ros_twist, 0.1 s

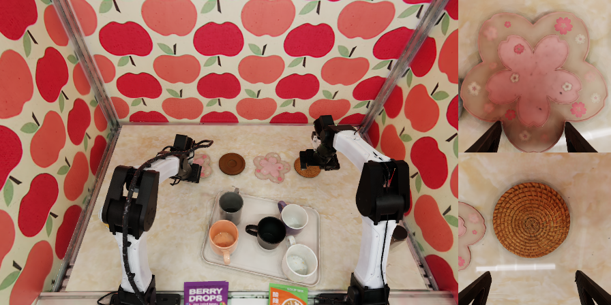R 459 -265 63, 18 -1 -98, -2 -100 0, 92. L 446 215 26, 41 -9 -91, -19 -98 1, 66. Camera -129 82 879, 63 -2 -78, -1 -100 2

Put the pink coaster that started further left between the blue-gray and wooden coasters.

right_twist: {linear: {x: 0.000, y: 0.000, z: 0.000}, angular: {x: 0.00, y: 0.00, z: 0.00}}
right_gripper: {position: 0.092}
left_twist: {linear: {x: 0.005, y: -0.003, z: -0.011}, angular: {x: 0.00, y: -0.02, z: -0.01}}
left_gripper: {position: 0.053}
